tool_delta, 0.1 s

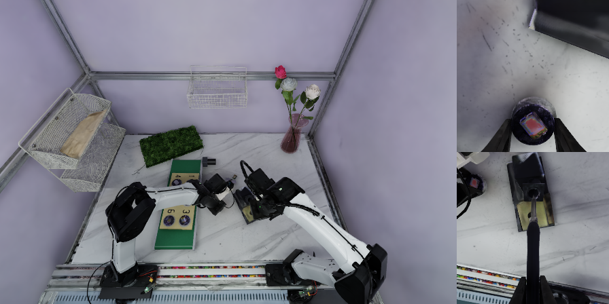R 124 721 308, -5 97 22, 97 0 23, 13. L -46 877 403, 24 95 22, 66 1 -75, 43. Camera 897, 0 77 63, 100 0 0

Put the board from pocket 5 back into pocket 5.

R500500500500500500487 L502500497500500499494
